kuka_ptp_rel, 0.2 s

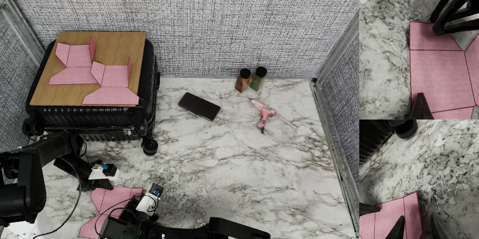R joints 77 126 80 -17 43 96, 215 138 24, 74 17 -65, -26 -82 -51, 34. L joints 8 115 65 -63 36 111, 263 245 15, -24 -62 -75, -97 16 17, 0. Camera 2 -10 862, 53 2 -85, 2 -100 -1

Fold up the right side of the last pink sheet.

R: PTP_REL {A1 -0.08, A2 1.30, A3 2.97, A4 -1.55, A5 -0.08, A6 -0.23}
R: GRIP(33.6)
L: PTP_REL {A1 -0.07, A2 -0.09, A3 -0.03, A4 0.00, A5 0.05, A6 -0.10}
